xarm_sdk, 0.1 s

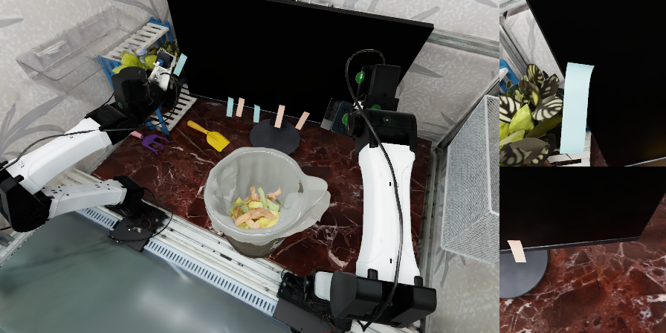R 338 -220 349, 73 12 -67, 8 -99 -8, 94. L 318 296 316, 97 15 -17, 8 -94 -33, 52. Camera -172 -191 811, 51 25 -82, 43 -90 0
right.set_servo_cartesian([337.7, -220.3, 348.6, -173.0, -47.4, -0.4])
right.set_gripper_position(850)
left.set_servo_cartesian([318.1, 295.6, 316.2, -117.0, -68.2, -56.1])
left.set_gripper_position(477)

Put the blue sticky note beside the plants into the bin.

left.set_servo_cartesian([317.6, 305.8, 323.1, -118.3, -60.4, -52.3])
left.set_gripper_position(471)
